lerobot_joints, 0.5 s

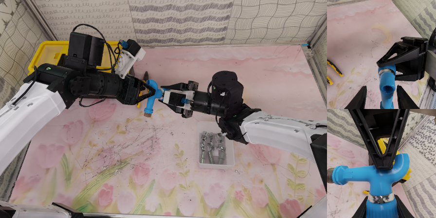R joints 34 102 53 39 -37 -42, 352 48 194, 33 93 -14, 79 -20 58, 36. L joints -18 86 76 -41 34 5, 340 96 236, 32 -70 -63, -66 -64 39, 46. Camera 6 4 703, 50 8 -86, 4 -100 -7
{"right_j1.pos": 33.9, "right_j2.pos": 102.3, "right_j3.pos": 53.5, "right_j4.pos": 38.9, "right_j5.pos": -36.7, "right_j6.pos": -42.5, "right_grip.pos": 39, "left_j1.pos": -18.4, "left_j2.pos": 86.2, "left_j3.pos": 76.4, "left_j4.pos": -41.0, "left_j5.pos": 33.7, "left_j6.pos": 5.4, "left_grip.pos": 50}

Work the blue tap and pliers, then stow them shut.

{"right_j1.pos": 31.5, "right_j2.pos": 88.8, "right_j3.pos": 55.4, "right_j4.pos": 5.2, "right_j5.pos": -33.5, "right_j6.pos": -47.6, "right_grip.pos": 28, "left_j1.pos": -13.5, "left_j2.pos": 85.7, "left_j3.pos": 86.5, "left_j4.pos": -51.6, "left_j5.pos": 35.9, "left_j6.pos": -6.2, "left_grip.pos": 43}
